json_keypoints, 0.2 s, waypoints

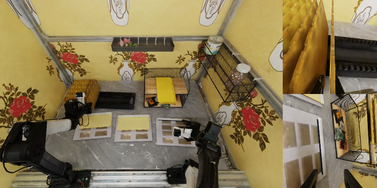R 241 -324 120, 78 31 -54, 60 -14 78, 43. L 435 286 88, 86 -12 -49, -6 -99 14, 15. Camera -76 -70 799, 64 -1 -77, -3 -100 -1
{"right": {"points": [146.9, -361.1, 184.9, 221.6, -319.3, 95.1, 259.5, -328.4, 144.6]}, "left": {"points": [331.8, 300.6, 147.3, 434.1, 268.7, 90.6, 436.3, 303.1, 85.8]}}

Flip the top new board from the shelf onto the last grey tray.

{"right": {"points": [147.0, -361.1, 185.1, 221.5, -319.4, 94.9, 260.0, -328.6, 145.1]}, "left": {"points": [297.7, 305.5, 169.2, 400.6, 272.0, 114.4, 403.2, 306.5, 109.3]}}
